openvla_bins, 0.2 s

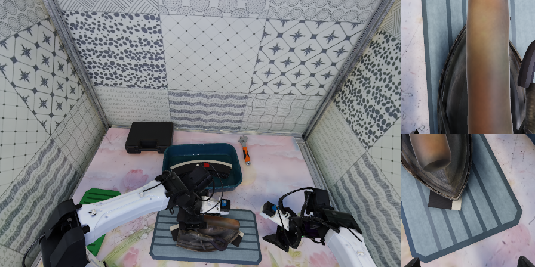R 235 324 670, -58 36 73, 41 -64 65, 79. L 16 285 683, 40 62 68, -10 76 -64, 74. Camera 820, 2 -69 -72

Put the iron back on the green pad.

128 128 128 128 128 128 214 127 129 128 128 127 128 203
